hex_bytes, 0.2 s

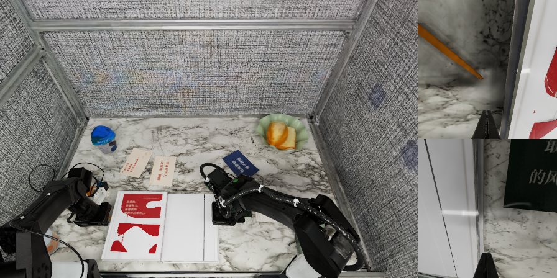R 45 828 313, -16 99 -1, 99 16 1, 0. L -365 839 316, 17 99 0, 99 -17 1, 0. Camera 888, 0 77 64, 100 0 0

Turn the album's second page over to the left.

80381087C7F77FB801FFF7FF8128068027F9808FFF
